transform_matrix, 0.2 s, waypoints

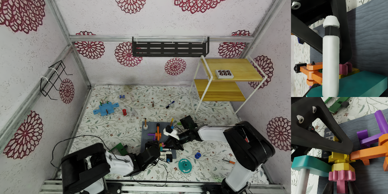R 220 -32 49, -21 83 -52, 92 -2 -40, 22. L 216 22 51, 68 -45 -58, -65 1 -76, 44. Camera -74 76 833, 65 2 -76, 2 -100 -1
right matrix: 0.339 0.918 -0.206 0.220 0.559 -0.020 0.829 -0.032 0.757 -0.396 -0.520 0.049; gripper: 0.022
left matrix: -0.353 -0.648 0.675 0.216 -0.891 0.013 -0.454 0.022 0.285 -0.762 -0.582 0.051; gripper: 0.044

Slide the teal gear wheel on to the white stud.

right matrix: 0.347 0.915 -0.206 0.217 0.557 -0.025 0.830 -0.047 0.755 -0.402 -0.518 0.053; gripper: 0.021
left matrix: -0.344 -0.652 0.676 0.206 -0.894 0.007 -0.449 0.033 0.288 -0.758 -0.585 0.052; gripper: 0.043
